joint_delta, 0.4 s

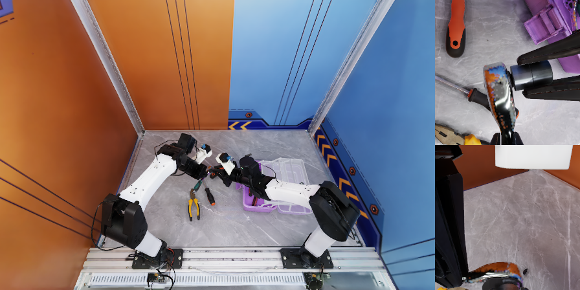R joints 43 97 53 25 -18 -4, 323 69 185, 46 84 -30, 87 -49 -3, 17. L joints -21 89 77 -58 25 11, 298 119 183, 15 -49 -86, -61 -73 31, 8. Camera -126 57 880, 65 0 -76, 0 -100 0

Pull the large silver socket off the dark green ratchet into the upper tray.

R494476477492495498483 L524507496498508527492
